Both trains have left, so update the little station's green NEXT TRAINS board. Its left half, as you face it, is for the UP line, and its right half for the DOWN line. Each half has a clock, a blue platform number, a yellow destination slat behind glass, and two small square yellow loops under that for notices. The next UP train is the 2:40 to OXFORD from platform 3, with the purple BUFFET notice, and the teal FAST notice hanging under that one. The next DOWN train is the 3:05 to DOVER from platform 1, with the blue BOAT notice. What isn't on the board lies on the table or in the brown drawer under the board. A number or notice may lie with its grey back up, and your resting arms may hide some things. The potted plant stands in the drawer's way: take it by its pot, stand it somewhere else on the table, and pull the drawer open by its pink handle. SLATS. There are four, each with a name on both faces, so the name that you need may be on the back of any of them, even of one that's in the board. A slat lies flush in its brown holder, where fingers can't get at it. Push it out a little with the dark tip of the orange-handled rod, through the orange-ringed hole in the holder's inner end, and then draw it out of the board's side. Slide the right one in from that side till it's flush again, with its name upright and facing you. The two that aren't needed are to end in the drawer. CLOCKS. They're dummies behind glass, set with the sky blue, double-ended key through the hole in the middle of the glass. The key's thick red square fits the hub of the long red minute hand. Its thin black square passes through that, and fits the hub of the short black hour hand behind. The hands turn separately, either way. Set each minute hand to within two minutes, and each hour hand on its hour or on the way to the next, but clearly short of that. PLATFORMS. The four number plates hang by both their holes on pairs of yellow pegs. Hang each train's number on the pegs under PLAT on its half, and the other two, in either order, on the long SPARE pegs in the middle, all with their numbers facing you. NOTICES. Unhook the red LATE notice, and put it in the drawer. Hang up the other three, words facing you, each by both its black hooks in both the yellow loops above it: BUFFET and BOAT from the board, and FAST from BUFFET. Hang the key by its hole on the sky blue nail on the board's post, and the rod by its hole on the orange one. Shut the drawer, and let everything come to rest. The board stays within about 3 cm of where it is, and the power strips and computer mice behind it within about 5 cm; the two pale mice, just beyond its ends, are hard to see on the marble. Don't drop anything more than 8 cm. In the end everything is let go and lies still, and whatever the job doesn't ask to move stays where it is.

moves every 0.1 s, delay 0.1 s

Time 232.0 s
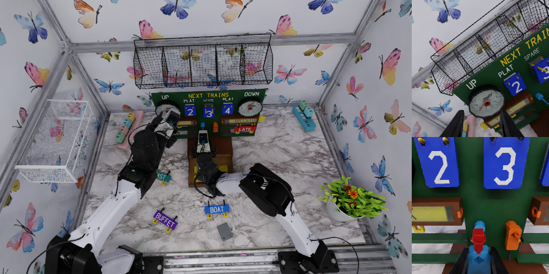C556 R493698391496498600600502504025 L464649378515508599583553483040

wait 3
R501500504
R501500507499500500490
R500500510
R500503511497500500490
R502506511496500499490
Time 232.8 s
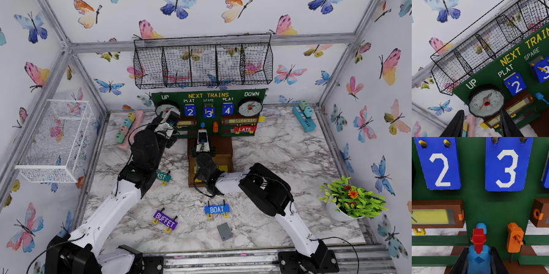C556 R492697392497498600600502503025 L464650378515508599583553483040

R502508509496500499490
R501509507497499499490
R499508505497499499490
R499508504
R499506504
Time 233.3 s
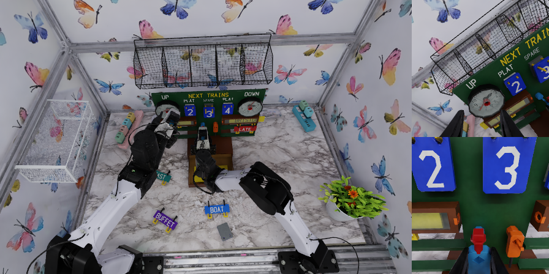C556 R493697395498499600600502502025 L464649378515508599583553483040

R500506504
R500506504
R500506504
R500506503
R499505503
R499504502
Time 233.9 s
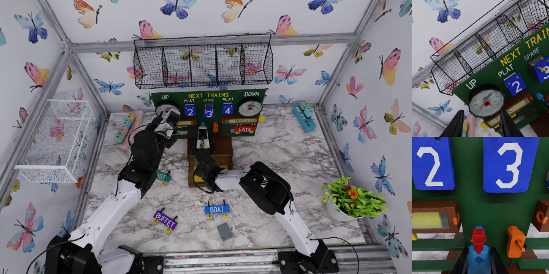C556 R493698395498500600600501502025 L464649378515508599583553483040

R499503501
hold
hold
hold
hold
